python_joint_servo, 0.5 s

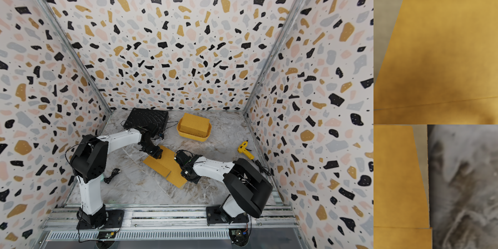R joints 45 90 43 -38 3 79, 187 -134 13, 11 2 -99, -55 -83 -8, 0. L joints -30 119 82 -49 8 3, 332 87 18, 0 -16 -99, -55 -82 14, 80. Camera -62 -91 791, 64 -3 -77, -3 -100 2
right.servo_j([0.784, 1.563, 0.749, -0.662, 0.054, 1.374])
right.gripper.move(0.000)
left.servo_j([-0.519, 2.077, 1.424, -0.856, 0.142, 0.053])
left.gripper.move(0.080)

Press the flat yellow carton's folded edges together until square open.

right.servo_j([0.785, 1.567, 0.735, -0.611, 0.047, 1.376])
left.servo_j([-0.462, 2.057, 1.536, -1.040, 0.365, 0.134])
